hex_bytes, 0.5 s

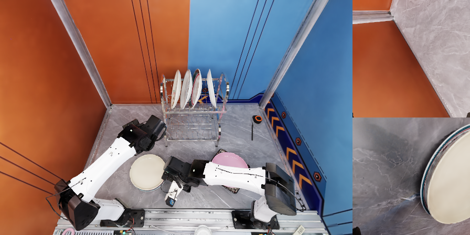R -32 776 261, -39 90 20, -84 -44 31, 95. L -212 612 416, -51 60 62, 37 80 -47, 95. Camera 889, -2 77 64, 100 2 0

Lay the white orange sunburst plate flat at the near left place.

8007F48008077FD7FD00E800800800800800800008
